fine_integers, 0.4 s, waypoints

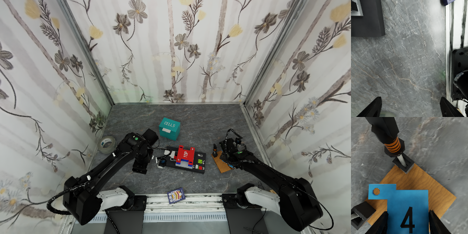R 229 -284 65, 42 -25 -87, -53 -85 -2, 54. L 154 206 160, -1 1 -100, -98 21 1, 80. Camera -130 52 908, 63 -1 -78, -2 -100 0
22865,-28430,6538,28106,-8124,7423,5376,15390,20605,15968,-19782,24401,148,7958

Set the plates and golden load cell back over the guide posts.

22882,-28490,6555,28083,-8186,7362,4739,15212,21097,15741,-19784,24329,307,7960
